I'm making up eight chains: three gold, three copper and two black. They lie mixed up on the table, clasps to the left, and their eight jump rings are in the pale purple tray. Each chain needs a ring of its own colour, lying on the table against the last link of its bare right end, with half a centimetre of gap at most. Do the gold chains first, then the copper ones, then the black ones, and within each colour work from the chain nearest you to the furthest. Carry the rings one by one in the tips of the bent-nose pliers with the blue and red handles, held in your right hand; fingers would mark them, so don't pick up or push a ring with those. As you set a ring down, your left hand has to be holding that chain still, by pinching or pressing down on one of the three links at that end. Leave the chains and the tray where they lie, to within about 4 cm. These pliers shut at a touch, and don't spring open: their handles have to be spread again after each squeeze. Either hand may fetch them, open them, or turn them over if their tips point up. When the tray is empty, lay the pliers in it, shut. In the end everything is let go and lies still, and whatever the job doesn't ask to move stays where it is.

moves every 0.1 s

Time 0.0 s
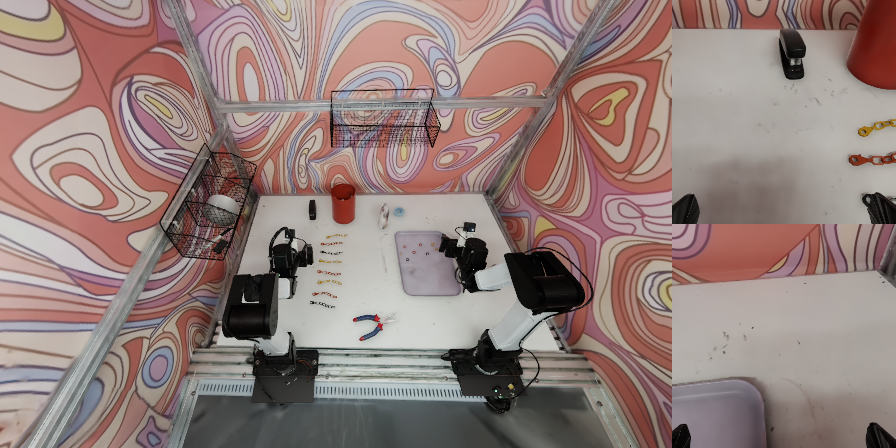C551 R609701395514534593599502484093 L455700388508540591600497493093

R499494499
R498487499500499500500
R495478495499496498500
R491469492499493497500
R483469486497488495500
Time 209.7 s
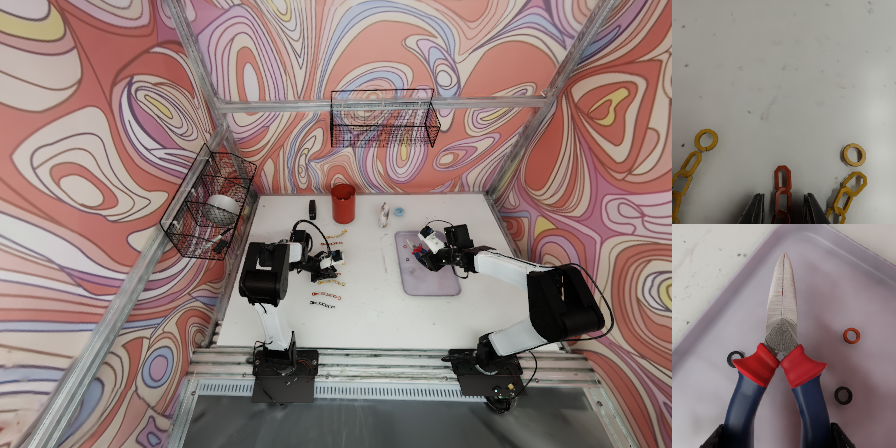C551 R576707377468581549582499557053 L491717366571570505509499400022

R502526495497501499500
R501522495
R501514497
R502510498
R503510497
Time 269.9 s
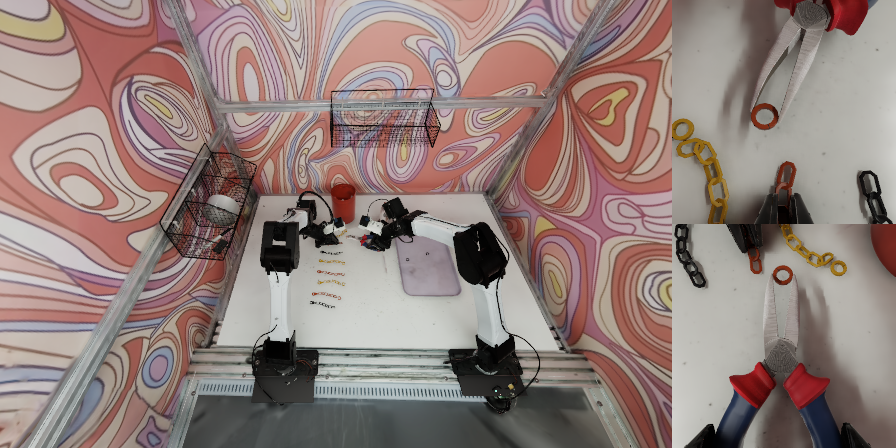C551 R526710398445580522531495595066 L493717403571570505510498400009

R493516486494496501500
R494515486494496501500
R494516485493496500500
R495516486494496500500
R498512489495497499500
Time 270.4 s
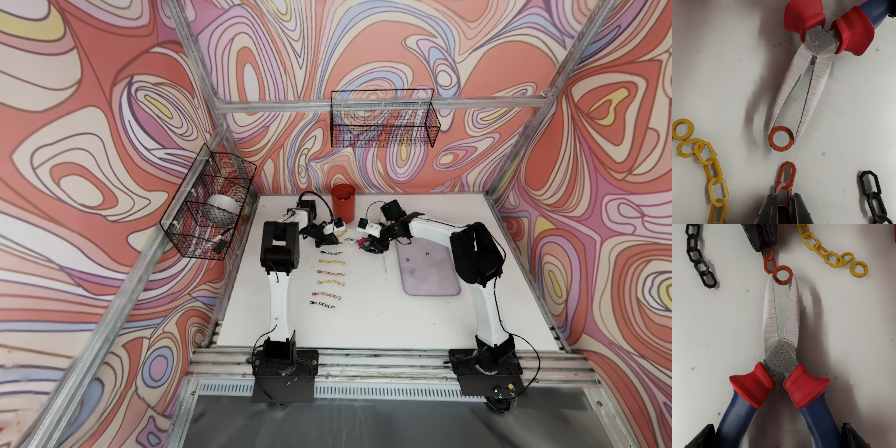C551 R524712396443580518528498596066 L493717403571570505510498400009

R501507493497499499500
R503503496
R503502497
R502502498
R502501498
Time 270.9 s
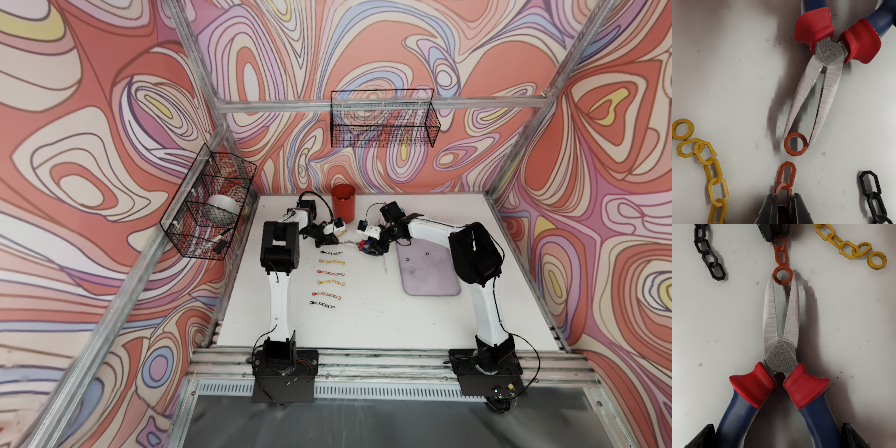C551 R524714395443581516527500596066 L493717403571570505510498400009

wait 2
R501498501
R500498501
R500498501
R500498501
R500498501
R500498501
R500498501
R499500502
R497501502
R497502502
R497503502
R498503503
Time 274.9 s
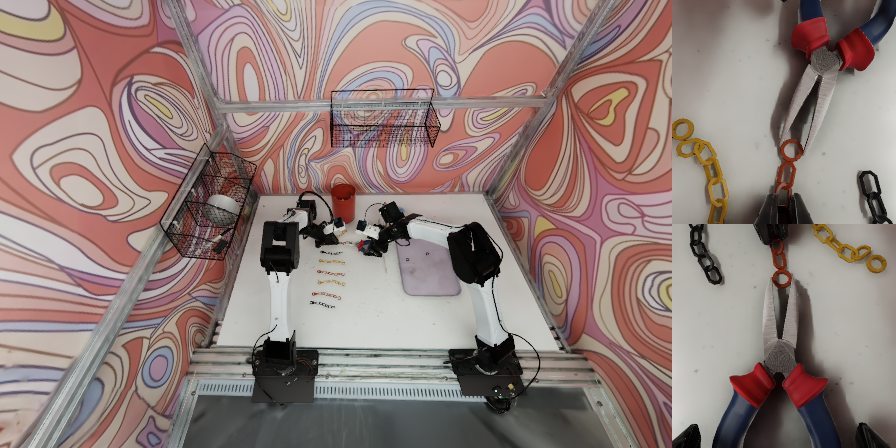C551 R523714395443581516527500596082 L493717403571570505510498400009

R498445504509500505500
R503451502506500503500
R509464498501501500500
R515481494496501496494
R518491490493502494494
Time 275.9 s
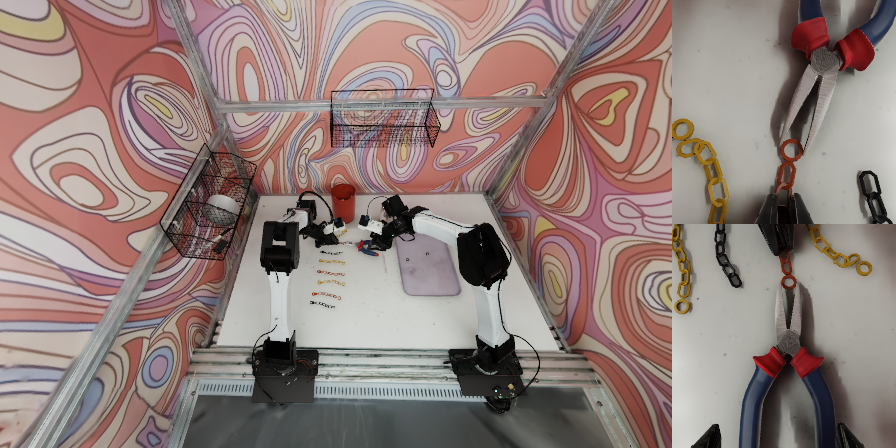C551 R526706393445582514528503596058 L493717403571570505510498400009

R505510501502500499489
R504513503503500500489
R505517502502500500489
R505519502502500499489
R504519502501500499489
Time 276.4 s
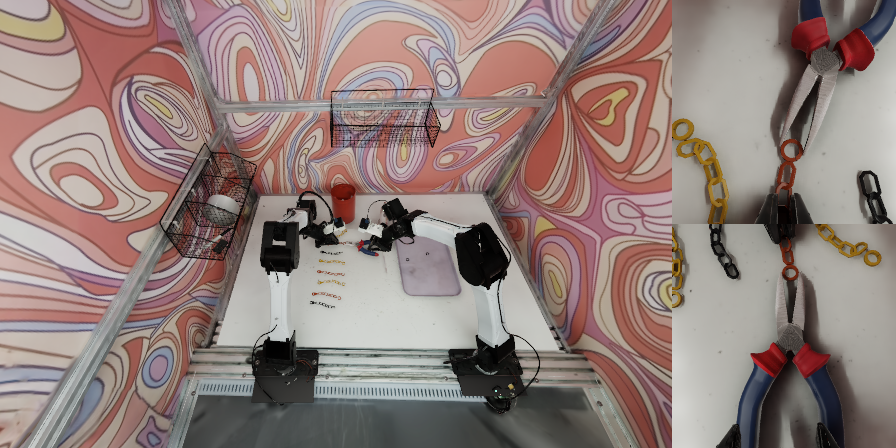C551 R526710393445582515528502596038 L493717403571570505510498400009

R504516503501501499489
R505515502501501499489
R505514502502500499489
R505515501501500499489
R505516501501500499489
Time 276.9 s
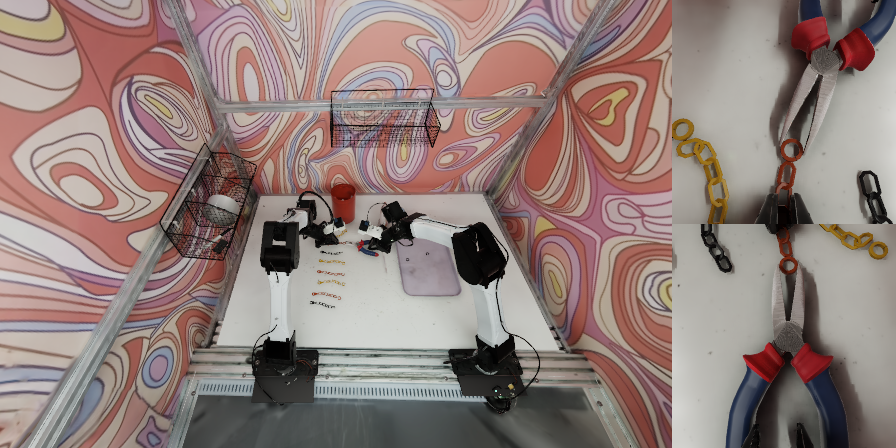C551 R526713393445582515528501596017 L493717403571570505510498400009

R506514501501500499490
R506511501501500499492
R505507501501500499494
R505506501501501499495
R506507501
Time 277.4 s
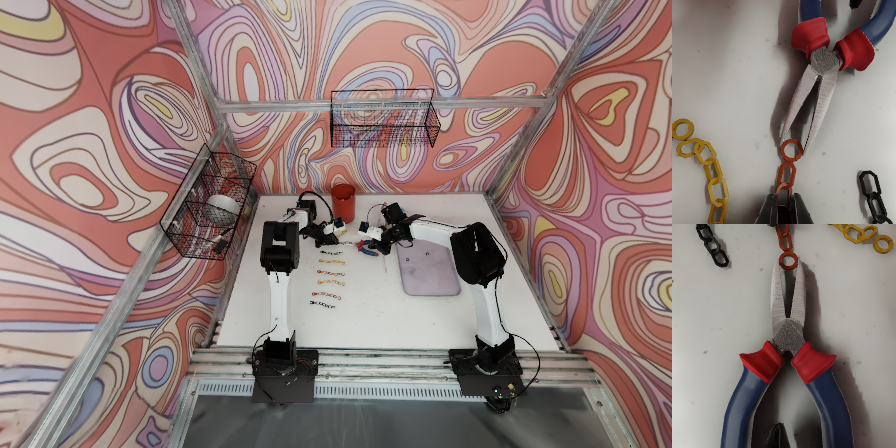C551 R526714393444582515528501596000 L493717403571570505510498400009

R506507500
R505505500
R503502502
R501500502
hold
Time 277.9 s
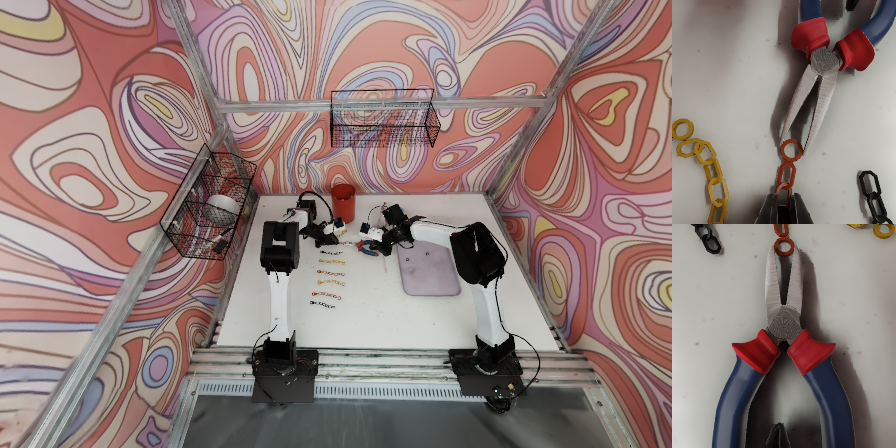C551 R527716393445582516529501596000 L493717403571570505510498400009

hold
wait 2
R502500500
R503500502
R503500502
hold
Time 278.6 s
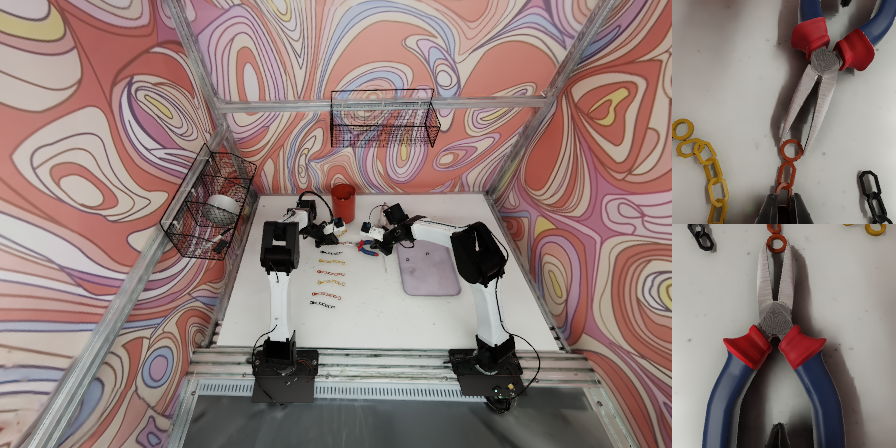C551 R528716394446582517529500596000 L493717403571570505510498400009

hold
R498500499
R498500499
hold
R498499499
R498498499
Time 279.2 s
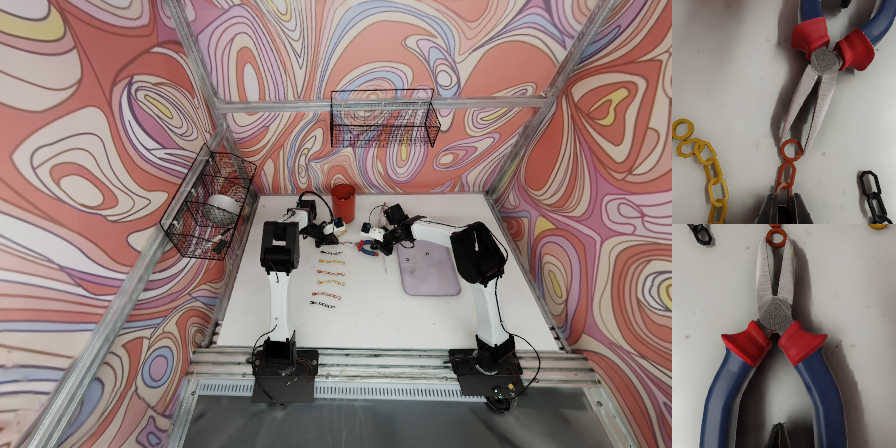C551 R529717394446583516529500596000 L493717403571570505510498400009

R499498500500499500540
R499498501500499500540
R499498501500499500528
R499500499500500500507
hold
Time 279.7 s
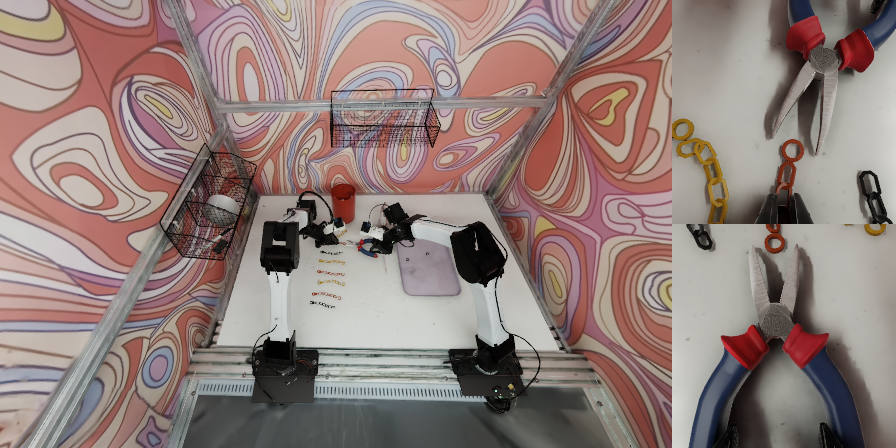C551 R528716394446583516529500596043 L493717403571570505510498400009

hold
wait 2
R501501499500500501494
R501501499500500501494
R499484502503500502489
R496466505506500504490
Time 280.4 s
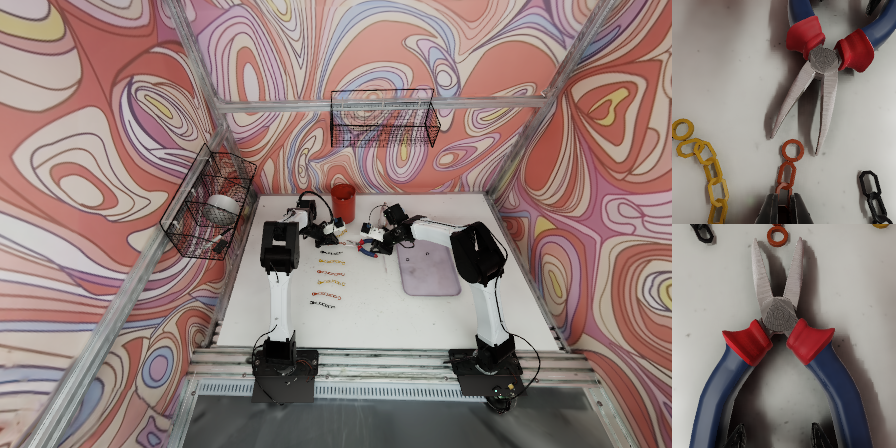C551 R529717394446583516529500596032 L493717403571570505510498400009

R496453507508500505493
R496441507510500506500
R493447503508503505500
R492459499504507503500
R490475494500512501510
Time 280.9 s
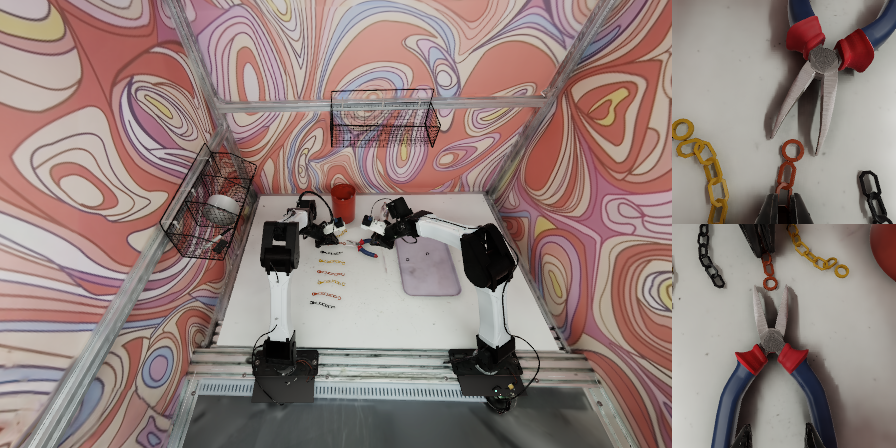C551 R527705395443579522532496595030 L493717403571570505510498400009

R488485489497516500510
R488488487497518499512
R489486490498520499507
R489487493500523499508
R488490494501526500505
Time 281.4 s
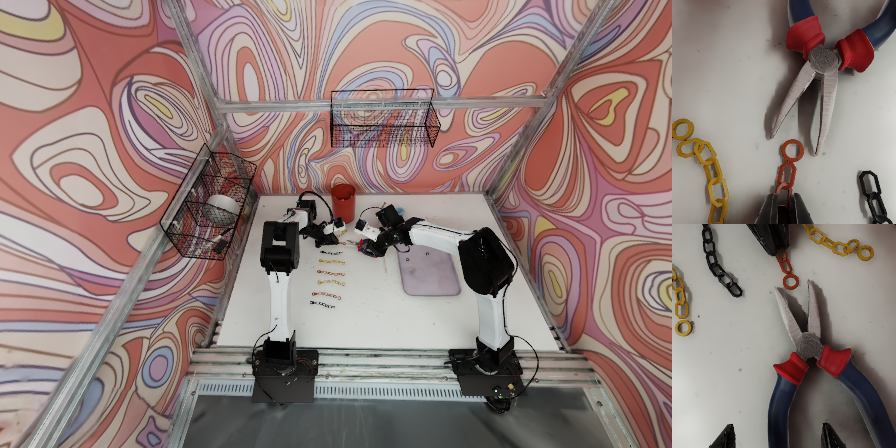C551 R522708387451584525549502587047 L493717403571570505510498400009

R492492498502520500500
R496491504504515501500
R503492512505507502500
R506496514505500502500
R505501513505499502500
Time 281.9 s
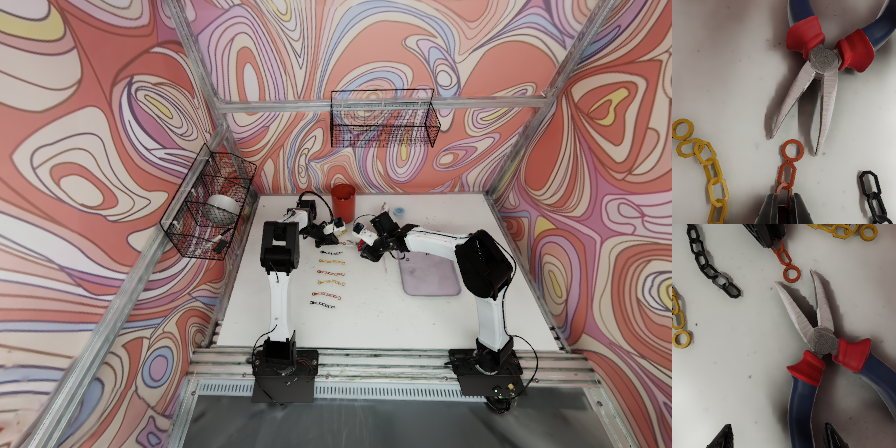C551 R521710386455584530557502582048 L493717403571570505510498400009

R503505511504499502500
R500510506503499502500
R498511503502498501500
R498508504
R498506505
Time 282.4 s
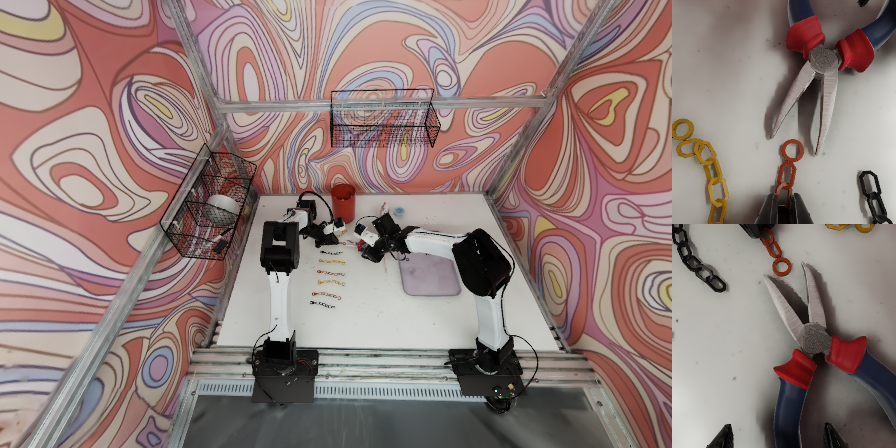C551 R522713387454584530557501582048 L493717403571570505510498400009

R499506505
R499508504
R500510503
R500508503
R500504504
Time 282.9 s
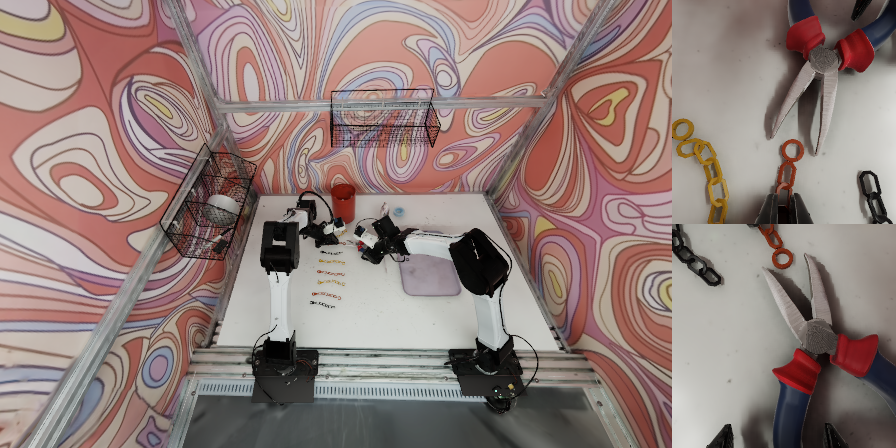C551 R522716387454583530556501583048 L493717403571570505510498400009

R499501504
R499500504
R500500504
R500500504
R500501503
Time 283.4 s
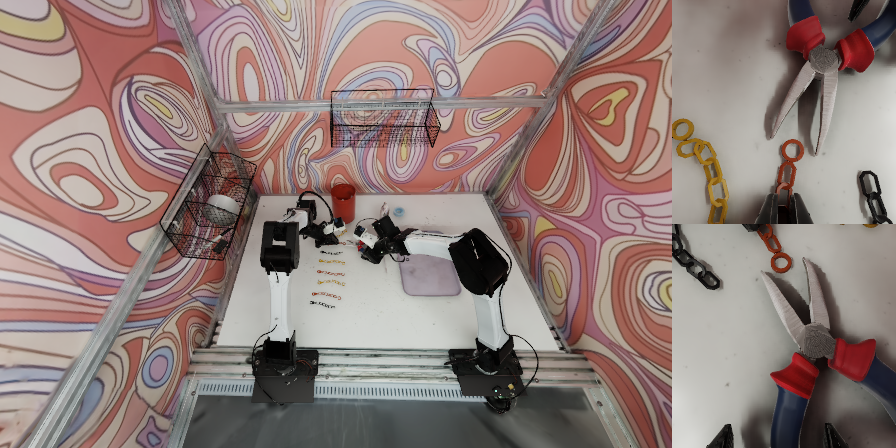C551 R521716388454583531556500583048 L493717403571570505510498400009

R500501502
hold
hold
hold
hold
R500500500500500500492
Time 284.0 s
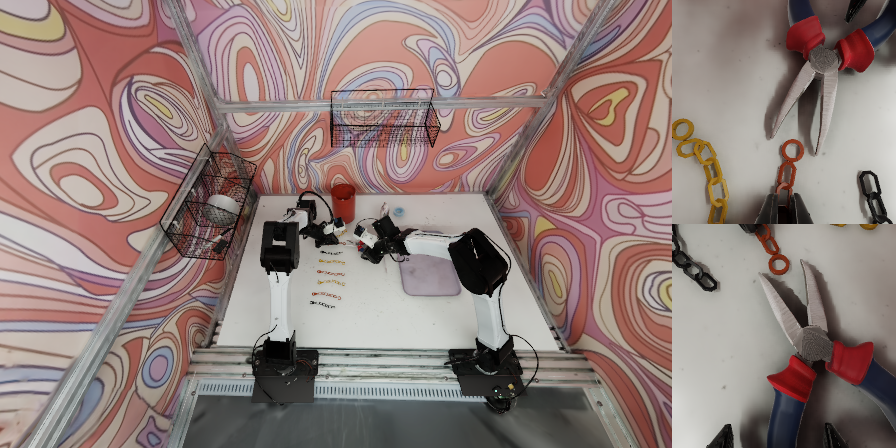C551 R521716388453583532556500583046 L493717403571570505510498400009

R500500500500500500492
R500500500500500500484
R500500500500500500484
R500500500500500500484
R501500500500500500484
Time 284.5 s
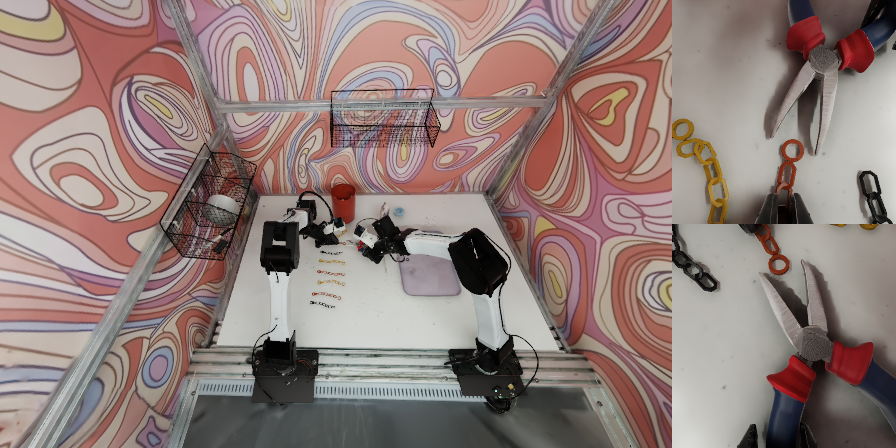C551 R521716388453583532556500583019 L493717403571570505510498400009

R500500500500500500485
R500500499500500500489
R500500499500500500493
R500500500500500500493
R499485502503500503493
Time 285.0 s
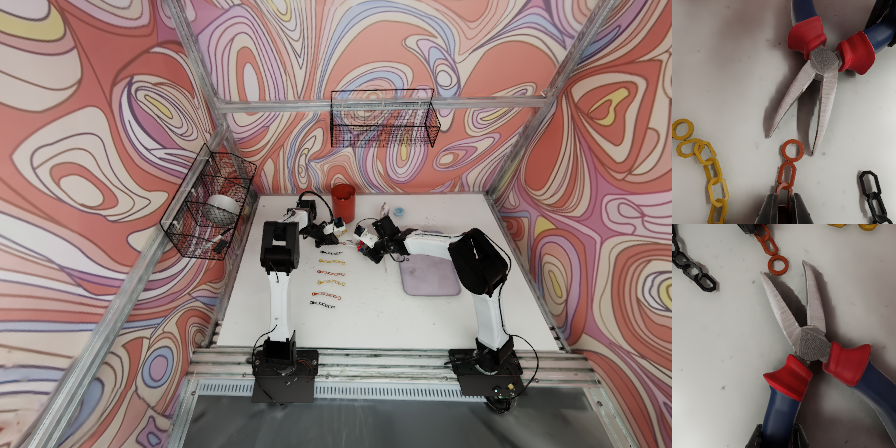C551 R521716388453582532556500583016 L493717403571570505510498400009

R497471504506500505490
R497457504508500507490
R496443505509501507490
R503439503509502507490
R510441500508503506490
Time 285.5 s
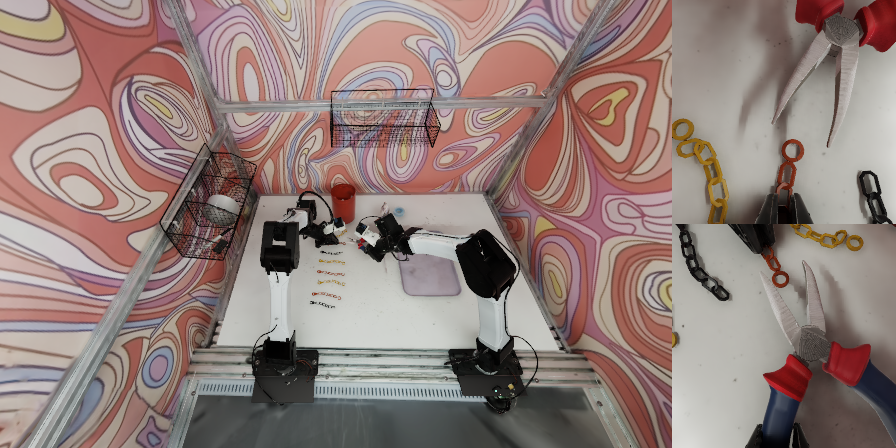C551 R522709387451580534556499583016 L493717403571570505510498400009

R524455493506505505490
R534469488503506503490
R531478488502506502490
R529477490503506502490 L500500500500500500519
R529474489504507503490 L500499500500500500519
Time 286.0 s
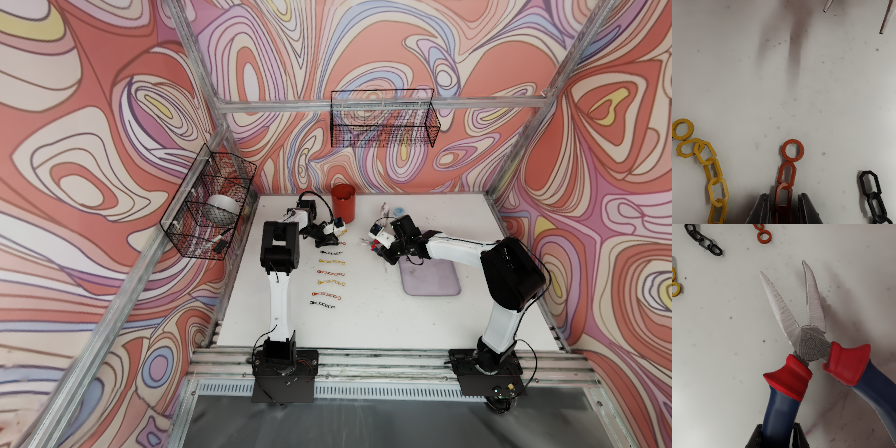C551 R535706380454581536561500579016 L493717403571570505510498400021

R532474488504507503490 L500499500500500500511
R536474489505508503490
R536475490504508503490
R535478488504508502490
R535480488504508502490 L500495502502501500500
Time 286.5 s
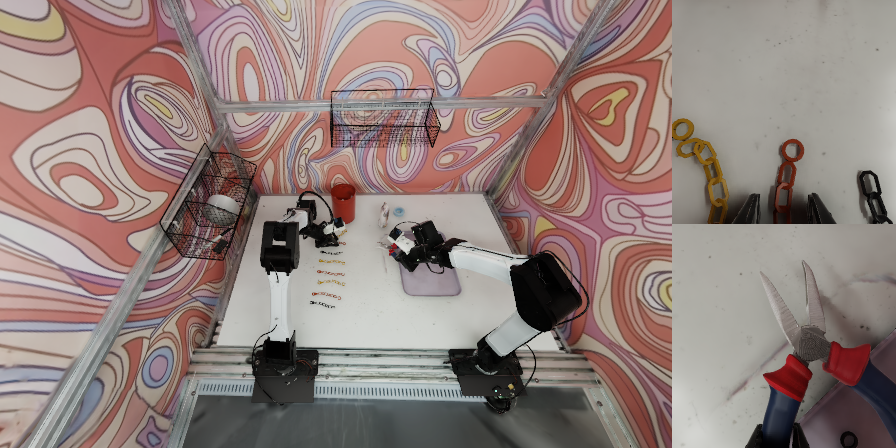C551 R551704373458582539568500573016 L493717403571570505510498400027

R535483486503507502490 L500491503
R535485486503507501490 L500488504504500500500
R535489486503506501490 L501483505505500500500
R534494485503505501490 L501477506507500499500
R533496485502504501490 L501473506507500499500
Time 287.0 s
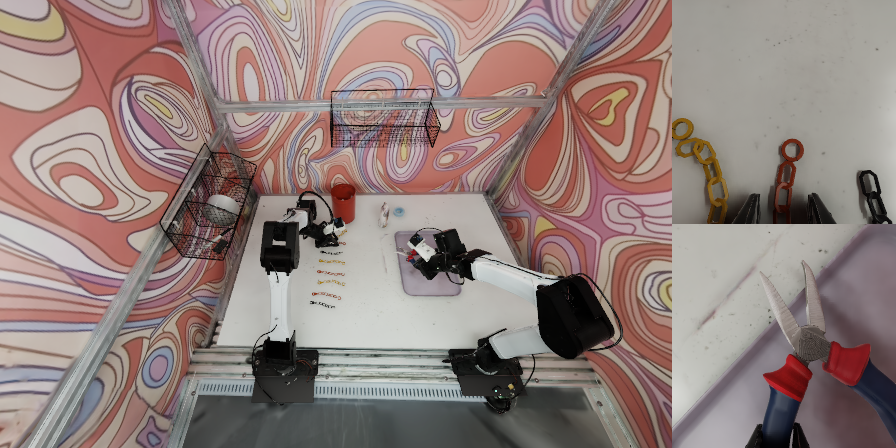C551 R566704367463583542575500566016 L493717403571570505510498400027

R527500487502503501490 L501471506508500499500
R521500490503502501490 L501471506508500499500
R515500493504501502490 L501474505507500499500
R509496498505500502490 L500478504506501500500
R505494503507499502490 L500481503505501500500
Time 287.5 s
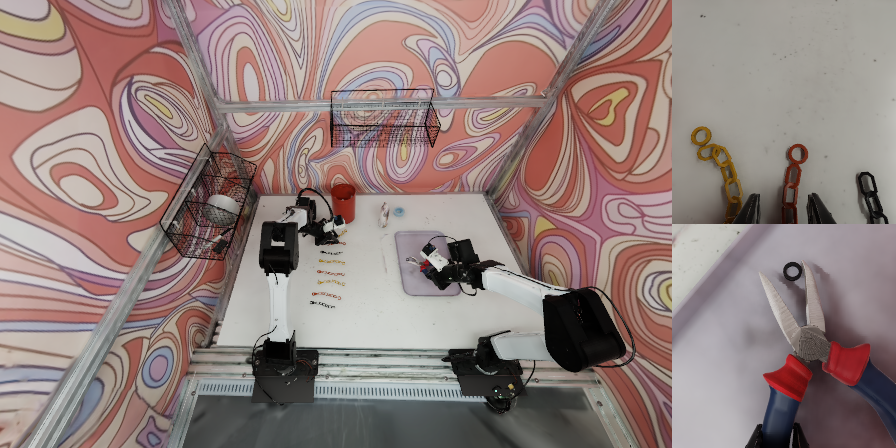C551 R577711359467586539579502561016 L493713404571570508509502400027

R501493507508499502490 L500482503505500500500
R501493507508499503490 L501481504505500499500
R500492508508499503490 L501481504505500499500
R500492509508499503490 L501484502504500499500
R498490510508499502490 L500489501
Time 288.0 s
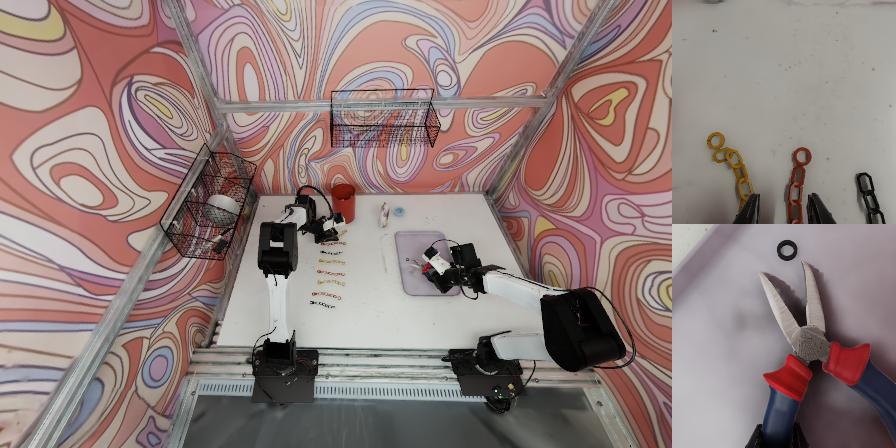C551 R579714358467585540579502561016 L493709405571569511509506401027

R497491509507499502490 L500496500
R497493509507499502490
R497494509506499502490 L500503499
R497493508505499502490 L500503499
R497492508505500502490 L500502499
